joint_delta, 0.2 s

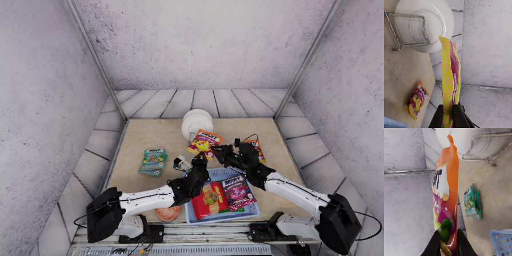R joints 36 71 42 14 -12 87, 312 -39 238, 65 72 -25, -17 -18 -97, 16. L joints -64 78 44 18 -49 -102, 281 20 239, 96 -24 -17, 16 -5 99, 8. Camera -125 68 900, 66 0 -75, -1 -100 -1

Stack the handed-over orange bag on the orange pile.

R499500500497499503484 L499502500498501502492
